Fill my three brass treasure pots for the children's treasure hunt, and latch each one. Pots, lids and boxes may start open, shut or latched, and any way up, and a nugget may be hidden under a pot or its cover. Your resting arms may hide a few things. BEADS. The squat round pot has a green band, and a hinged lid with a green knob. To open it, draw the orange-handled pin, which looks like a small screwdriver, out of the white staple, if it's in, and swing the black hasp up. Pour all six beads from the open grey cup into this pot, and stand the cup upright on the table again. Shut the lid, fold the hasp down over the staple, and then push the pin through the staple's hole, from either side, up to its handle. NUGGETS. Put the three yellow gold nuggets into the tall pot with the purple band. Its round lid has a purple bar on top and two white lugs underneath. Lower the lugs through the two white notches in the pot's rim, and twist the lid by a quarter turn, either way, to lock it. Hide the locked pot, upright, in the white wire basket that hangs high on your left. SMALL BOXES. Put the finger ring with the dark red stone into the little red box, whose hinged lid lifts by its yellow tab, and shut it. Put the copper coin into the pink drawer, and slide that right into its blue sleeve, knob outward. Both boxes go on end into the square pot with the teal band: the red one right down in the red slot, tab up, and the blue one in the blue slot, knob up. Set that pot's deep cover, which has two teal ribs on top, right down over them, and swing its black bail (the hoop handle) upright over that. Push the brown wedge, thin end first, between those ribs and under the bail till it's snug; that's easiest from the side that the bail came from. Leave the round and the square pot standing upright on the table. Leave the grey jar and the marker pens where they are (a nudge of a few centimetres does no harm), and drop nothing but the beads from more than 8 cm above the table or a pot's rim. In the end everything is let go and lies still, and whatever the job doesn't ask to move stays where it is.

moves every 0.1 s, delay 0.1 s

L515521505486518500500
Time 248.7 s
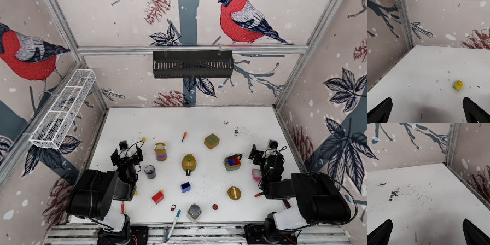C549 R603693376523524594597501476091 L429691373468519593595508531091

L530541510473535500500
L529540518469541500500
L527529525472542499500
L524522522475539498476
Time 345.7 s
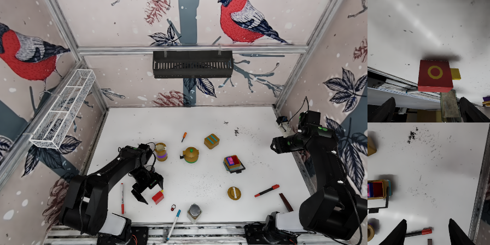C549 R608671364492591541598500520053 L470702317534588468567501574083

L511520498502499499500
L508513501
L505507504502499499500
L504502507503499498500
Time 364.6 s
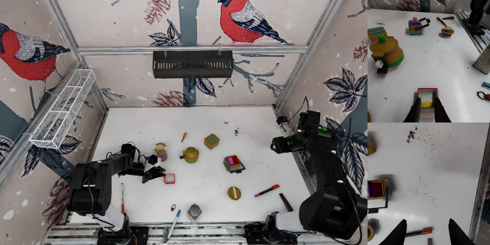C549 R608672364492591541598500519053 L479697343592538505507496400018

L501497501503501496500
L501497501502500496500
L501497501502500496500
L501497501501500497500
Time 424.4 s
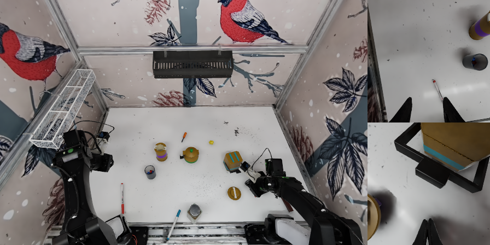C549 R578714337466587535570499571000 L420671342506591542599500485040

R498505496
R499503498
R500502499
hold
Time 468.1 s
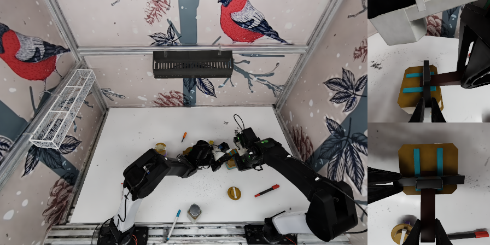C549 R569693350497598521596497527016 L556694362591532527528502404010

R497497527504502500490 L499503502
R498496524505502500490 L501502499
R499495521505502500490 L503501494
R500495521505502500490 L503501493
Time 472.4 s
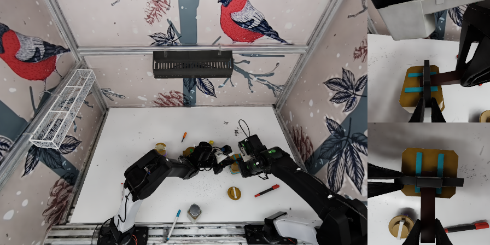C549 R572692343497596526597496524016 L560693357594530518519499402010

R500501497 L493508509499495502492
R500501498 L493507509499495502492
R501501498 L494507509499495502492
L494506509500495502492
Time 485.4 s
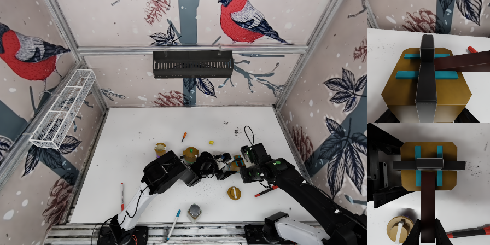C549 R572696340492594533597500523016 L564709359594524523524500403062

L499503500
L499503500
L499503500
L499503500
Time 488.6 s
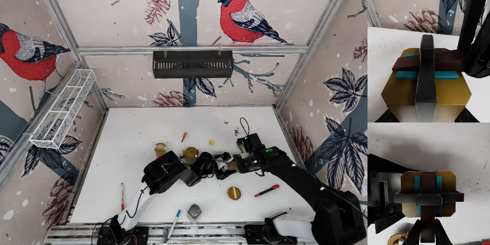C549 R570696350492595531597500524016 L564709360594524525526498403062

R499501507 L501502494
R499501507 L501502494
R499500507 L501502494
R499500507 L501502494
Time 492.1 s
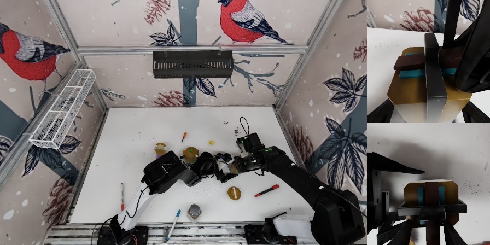C549 R570696351492595531597501523040 L565710358594525522523499403086

R529458486500490500500 L464478488494501508500
R546451499505492502500 L469457490494501508500
R559455505507495503500 L481440496496502507500
R559459506507493503500 L484441498495502510500
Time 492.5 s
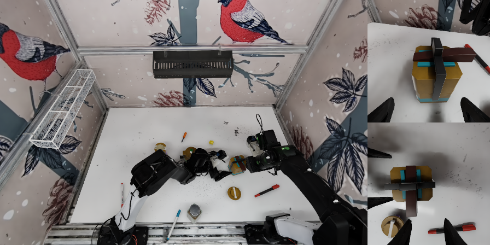C549 R582686348493595531597500523040 L555701358592530523525498403086

R562459510508496502500 L480465508492500516500
R566457514510500501500 L476483518490498521500
R541469513508498501500 L468503524488496525500
R515481510506494501500 L463514526486495528500
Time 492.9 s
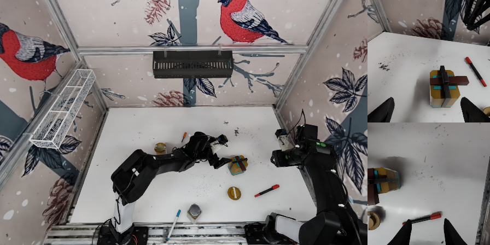C549 R607675350496593538599499512040 L551683365589538526528499404086

R493490507504490502500 L461517526485495529494
R493491507503492502500 L461517527485495529494
R495491508504494502500 L467519534488494527488
R496490508504495502500 L470524539489493525488
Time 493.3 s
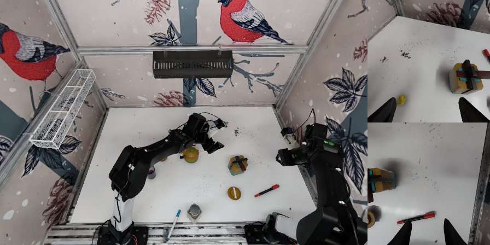C549 R609674350494592538599500516040 L542677380577556530536500407079

R497491508504497501500 L477539539492494520488
R498493506503498501500 L483550538495494516488
R499497503 L483579516491497515488
L484599497487499514488
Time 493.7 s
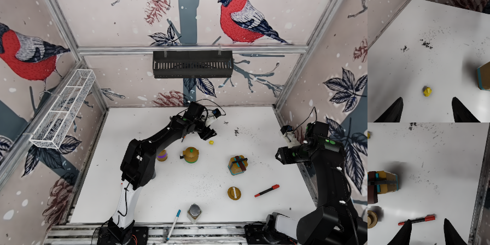C549 R608672351491591541598501519040 L537683396565568534543505410061

L488577487489500510488
L492549488492500506492
L498520494497500502500
L501507497
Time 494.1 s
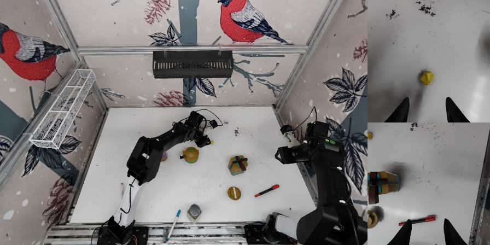C549 R608672352491591541598501519040 L533703394558577528544500410047

L500508496
L498509494497501502500
L498510494497501502500
L498510494497501502500
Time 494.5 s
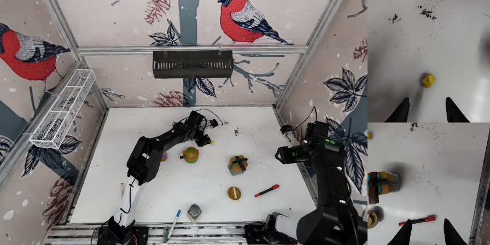C549 R608672352491591541598501519040 L534702395558576529543501410047

L498510494497500502500
L498508494497500501500
L499506496
L500504497
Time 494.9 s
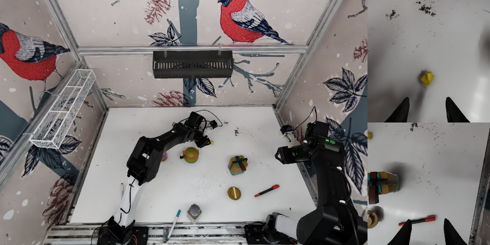C549 R608672352491591541598501519040 L533704394558577528543500410047

L501502498
L501501499
hold
hold
hold
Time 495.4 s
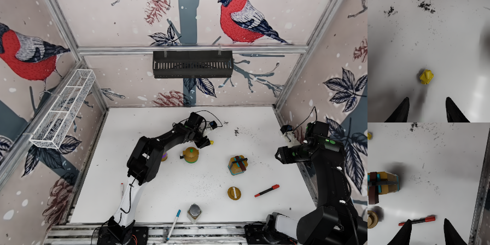C549 R608672352491591541598501519040 L533705394557577527543500410047

hold
L501498500
L509507505
L517516510
L521520514
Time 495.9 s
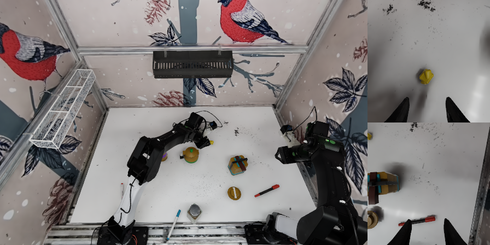C549 R608671352491591541598501519040 L533707394557578527544499410047

L522518513
L521510510503500498500
L521503510504500498500
L515500509504500498500
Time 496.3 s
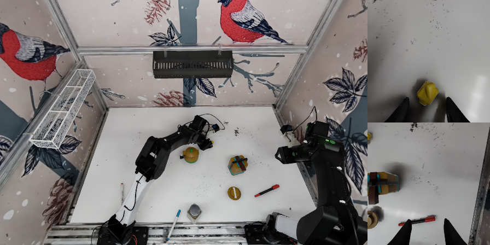C549 R608671352491591541598501519040 L538715397557579525543497410047

L510500507503500499500
L505500504
L504500503
L504499503
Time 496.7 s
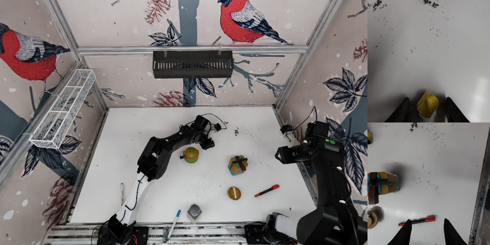C549 R608671352491591541598501519040 L540715398558577526543498410047

L503500503
L503500503502499500495
L502499502501499501495
L502500501501500501490
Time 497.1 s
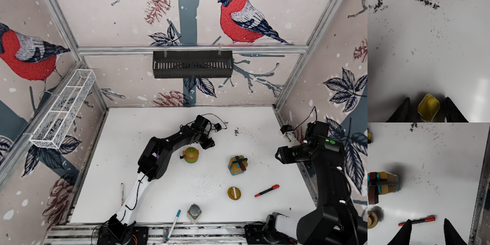C549 R608671352491591541598501519040 L541715399558577527543499410044

L501500500501500500490
L499499499500500500490
L498499499500500500490
L498499499500500500490
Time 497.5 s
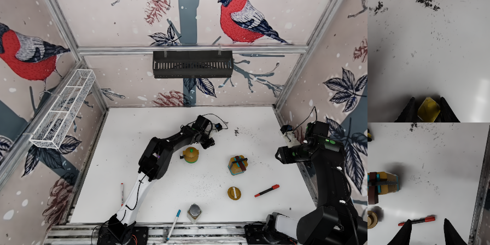C549 R608671352491591541598501519040 L541715399558577527543500410029

L498499499500500500490
L498500499500500500490
L498499499500500500495
L498500499500500500495
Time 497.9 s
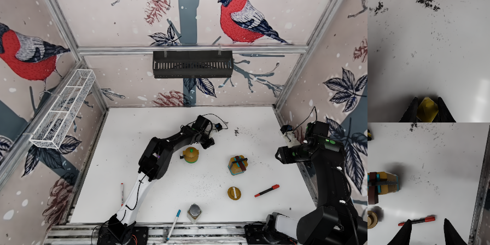C549 R608671352491591541598501519040 L541715399558577528543500410025

L498500498499500501495
L498500498499500501505
L498500498
L498500498
L498500499
L498500498
L498500498
L498500499
L498500499
L498500499
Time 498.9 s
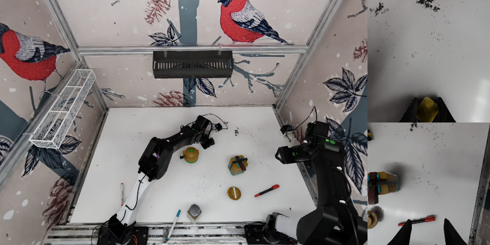C549 R608671352491591541598501519040 L541715399558577528543500410025

hold
hold
hold
hold
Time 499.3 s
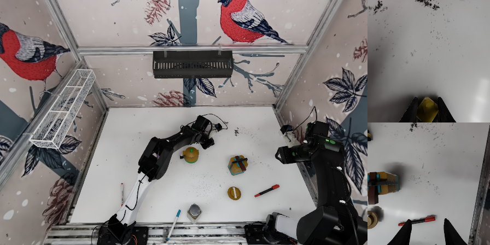C549 R608671352491591541598501519040 L541715398557577527543500410025

hold
L499485500499499500500
L497469500498497501500
L494453503501493499500
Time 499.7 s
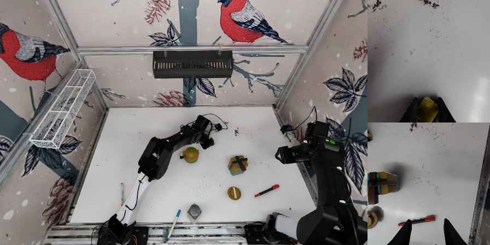C549 R608671352491591541598501519040 L540715398556579526544498410025

L494436509505489496500
L486430511509483494500
L478433509509478494500
L465443504509472494500
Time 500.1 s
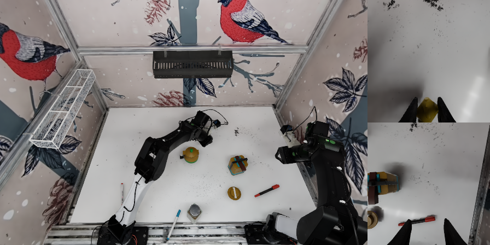C549 R608671352491591541598501519040 L535705395550582528553497415025

L458449506509466493500
L446457503510460493500
L438459503511456493500
L431465501511453494500
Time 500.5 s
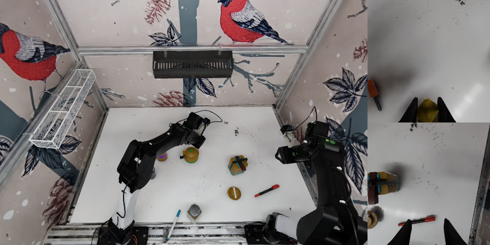C549 R608671352491591541598501519040 L519697388537584540575499434025

L429470500512451494500
L427475498511450495500
L426478494511450497500
L428472496512452496500
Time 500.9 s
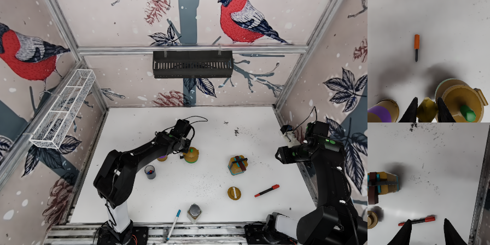C549 R608671352491591541598501519040 L497693380513584553596503472025

L430469496512454496500
L439476498511461496500
L448486498510468497500
L466494500508479499500
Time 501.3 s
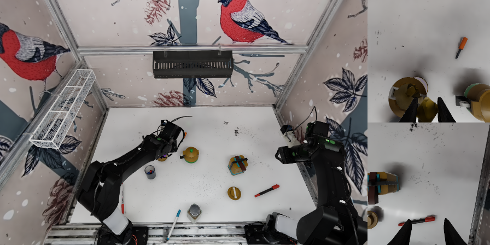C549 R608671352491591541598501519040 L477687376491581558599502512025

L481496504507487499500
L493492509507493498500
L496491510508495498500
L497491510507496499500
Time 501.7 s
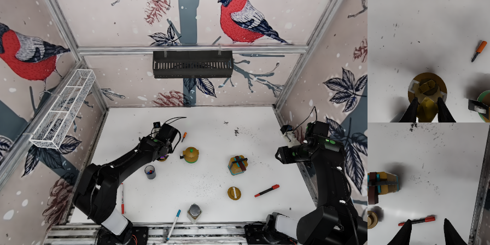C549 R608671352491591541598501519040 L471688374484581557597503523025

L497491510507496499500
L498491510507497498500
L500491509506498498500
L501494507505499498500
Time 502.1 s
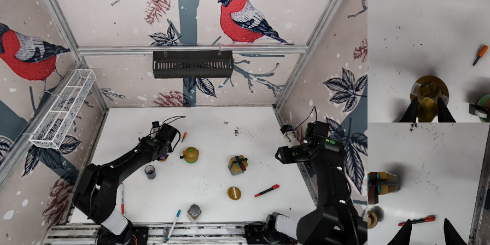C549 R608671352491591541598501519040 L470687375482579559596502526025

L502497504
L501499502
hold
hold
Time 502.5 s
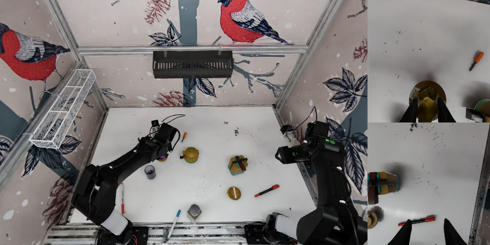C549 R608671352491591541598501519040 L470686376483577562596500527025

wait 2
L501513499
L501525500
L501523500
L502514502
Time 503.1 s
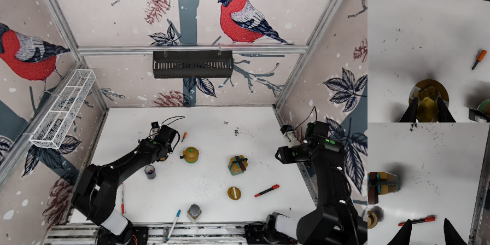C549 R608671352491591541598501519040 L470689375482577562596500527025

L504507505
L503507503
L502508502
L501509501
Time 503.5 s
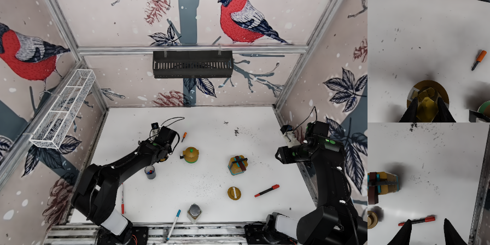C549 R608671352491591541598501519040 L470690376483576563596499527025

L501509500
L501506500
L501503500499500500514
L501501500500500500509
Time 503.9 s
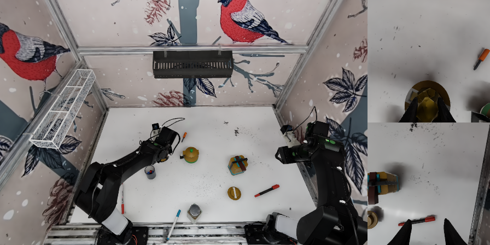C549 R608671352491591541598501519040 L470692376483577562596500527027

L501500500500500500505
hold
hold
hold
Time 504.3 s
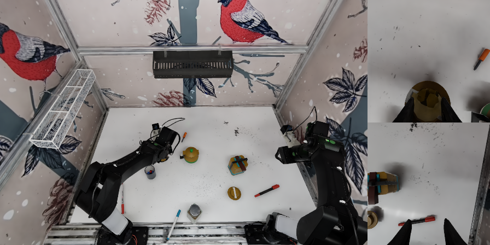C549 R608671352491591541598501519040 L470692376483577562596500527034

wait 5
R485511488495485494500 L497489493495509501500
R470522476491469489500 L493478487490518502500
R455529465488459487500 L472472480487524501500
R451532457485456487500 L454465477487526499500
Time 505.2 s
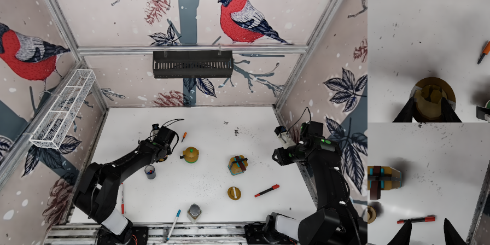C549 R602674350490592537594496535040 L468691374485580558598503521034

R453525458486457487508 L442466473488527498500
R455520459486458486508 L442474469486529498500
R456516465489459486527 L447479468485531498500
R458513471491461487523 L450477469486532497500
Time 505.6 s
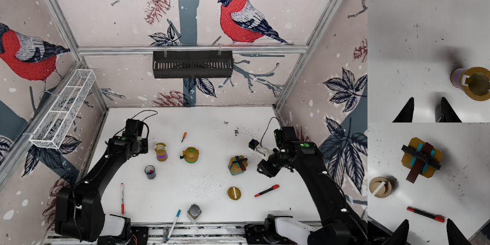C549 R585679341487597523567491574053 L445682368494587549600504506034

R457525473493461487523 L445469479492525496500
R456537475493461487512 L439465489496517496500
R461556466488462486506 L463477494498513496500
R468567460485465485500 L491490495498513496500
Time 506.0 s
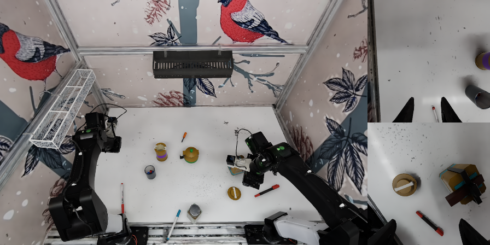C549 R568685333490599512528491596081 L420673364499590543600504496034

R484550471488477488500 L513498494498513496500
R496528484494488493500 L515496497500509496500
R504509497499496497500 L512495500501507497500
R506505495499498497500 L510494501502505497500
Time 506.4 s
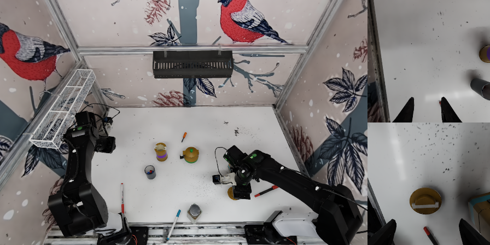C549 R560698326497600501504499600081 L418673362502592540599502489034

R508505493498498497500 L508494501502504497500
R509505491497498496500 L505495501502502498500
R508505492497498497500 L503496501
R506503493498499498500 L501497501
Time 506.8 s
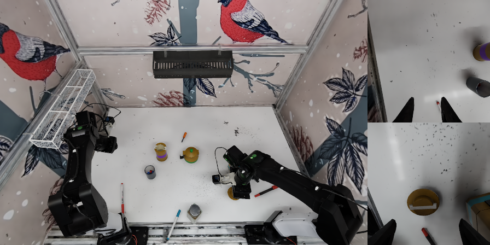C549 R560699326498600502503498600081 L420672363507591540599500485034

R504501495 L500497500
R503500497 L499498500
R501500498
hold
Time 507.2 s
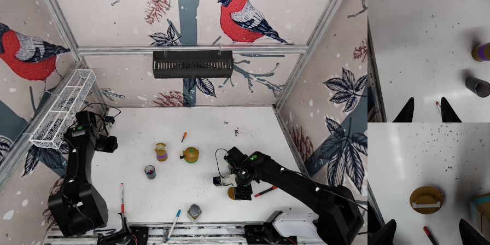C549 R561699325499600501502500600081 L420672363507591541599499485034

hold
hold
R496513503501500501500
R493525506503500502500
R492531506503500502500
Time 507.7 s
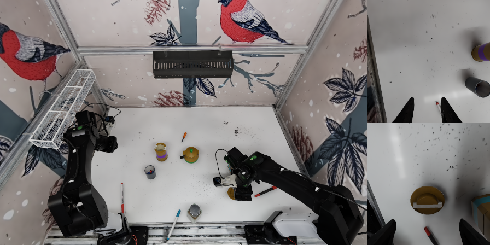C549 R562701325500600500502500600081 L420671363507591541599499485034

R492530508503500502500
R493525506502500501500
R495523503501500500500
R496516503
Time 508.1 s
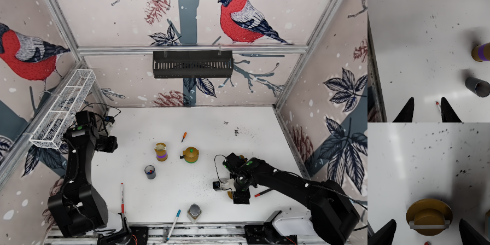C549 R562710324501600499501501600081 L420671363507591541599499485034

R495509503
R494503505
R495502504
R496502503
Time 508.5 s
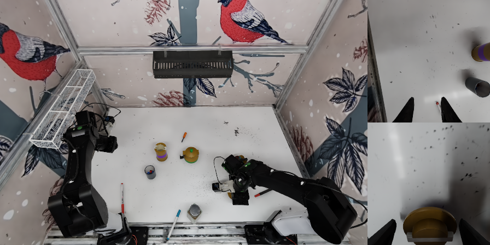C549 R562713324501600500501500600081 L420671363507591541599500485034

R496502502
R497502502
R498501501
hold
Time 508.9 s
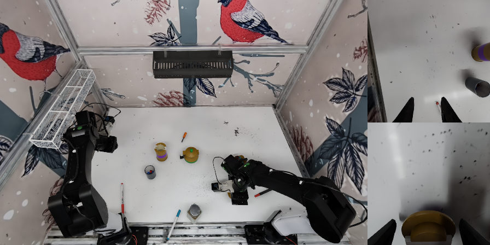C549 R561713324500600500501500600081 L420671363507591541599500485034

hold
R500500500500500500492
R500500500499500500492
R500500500499500500484
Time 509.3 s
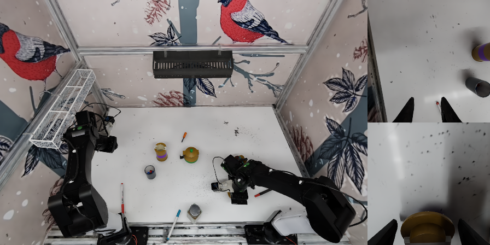C549 R561713325500600500502500600076 L420671363507591541599500485034

R500500500500500500484
R500499501500499501485
R500499501500499501492
R500499501500500501493
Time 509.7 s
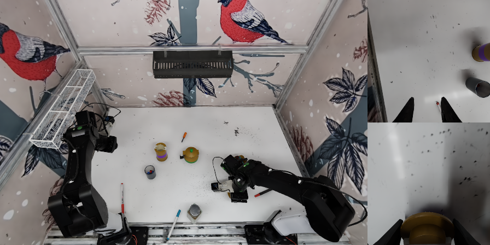C549 R561714324501600500502500600062 L420671363506591541599500485034

R499499500500499501493
hold
hold
hold
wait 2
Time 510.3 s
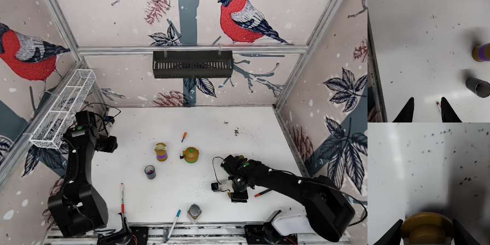C549 R561714324501600500501500600062 L420671363506591541599500485034

hold
hold
hold
R492481498498501505490 L526496499496491484500
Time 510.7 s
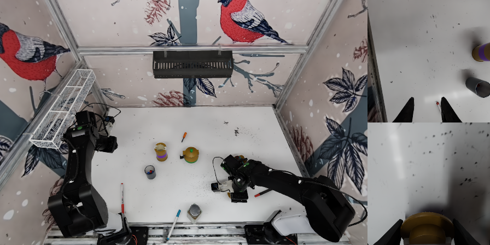C549 R561714324500600500500500600062 L420671363507591541599500485034

R485463495495501510490 L552492498493481467500
R469451509495506522490 L570488499491478458500
R458449523495510531490 L574483501491478455500
R453456531493513537490 L572479503491478455500
